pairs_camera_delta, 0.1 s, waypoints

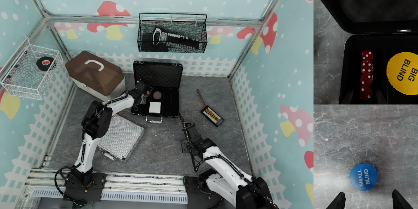R 180 222 920, -2 17 98, 99 -14 5, 59. L -124 -49 1101, -10 -11 99, 99 12 11, 24. Camera 945, 2 -53 -85

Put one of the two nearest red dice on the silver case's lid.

R: position x=-6 y=-14 z=-7 rotation rx=+3.1 ry=-1.7 rz=+1.1 grip=-1 | L: position x=+0 y=+6 z=+7 rotation rx=-1.6 ry=+0.4 rz=-0.5 grip=-1
